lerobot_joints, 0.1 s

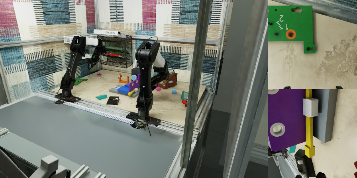R joints -1 86 47 -50 -53 0, 239 -174 92, 2 81 -59, -1 -59 -81, 22. L joints 4 122 112 -84 -28 -102, 394 412 125, -10 46 -88, 97 26 2, 49. Camera -864 -705 576, 82 44 -37, 47 -88 0
{"right_j1.pos": -0.7, "right_j2.pos": 85.6, "right_j3.pos": 47.3, "right_j4.pos": -49.7, "right_j5.pos": -53.4, "right_j6.pos": 0.0, "right_grip.pos": 24, "left_j1.pos": 3.8, "left_j2.pos": 122.0, "left_j3.pos": 112.3, "left_j4.pos": -83.6, "left_j5.pos": -27.6, "left_j6.pos": -102.0, "left_grip.pos": 53}

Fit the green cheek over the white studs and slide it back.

{"right_j1.pos": -0.7, "right_j2.pos": 85.6, "right_j3.pos": 47.3, "right_j4.pos": -49.7, "right_j5.pos": -53.4, "right_j6.pos": 0.0, "right_grip.pos": 25, "left_j1.pos": 5.3, "left_j2.pos": 120.6, "left_j3.pos": 111.9, "left_j4.pos": -84.5, "left_j5.pos": -26.6, "left_j6.pos": -100.6, "left_grip.pos": 53}
